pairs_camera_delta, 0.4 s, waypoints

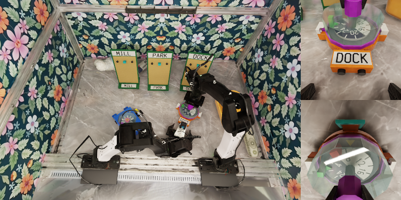R 235 35 1028, -3 52 85, 91 37 -20, 30. L 181 166 1018, 38 -53 76, 91 37 -20, 92. Camera 990, 0 -51 -86

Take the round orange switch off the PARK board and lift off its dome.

R: position x=-2 y=+0 z=+3 rotation rx=-1.9 ry=+0.1 rz=-0.1 grip=-30 | L: position x=+14 y=-17 z=+14 rotation rx=-0.4 ry=+1.1 rz=+1.1
